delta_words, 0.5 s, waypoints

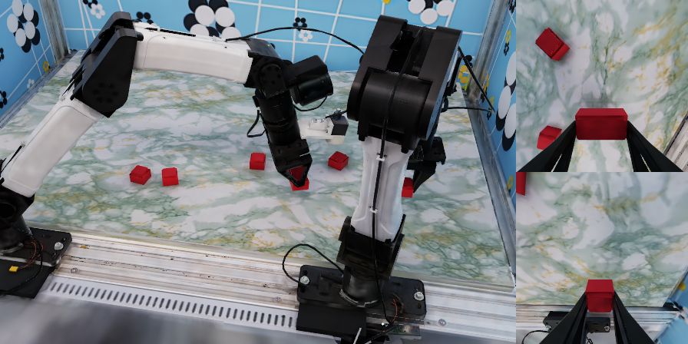R 269 606 707, 1 100 -1, 99 -1 -14, 30. L 75 625 770, 27 96 5, 16 0 -99, 62. Camera 687, 0 63 77, 100 0 0

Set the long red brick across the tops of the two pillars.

R left 168 up 8 away 99 ccw 1 close 30 L left 208 up 28 away 10 cw 17 close 41
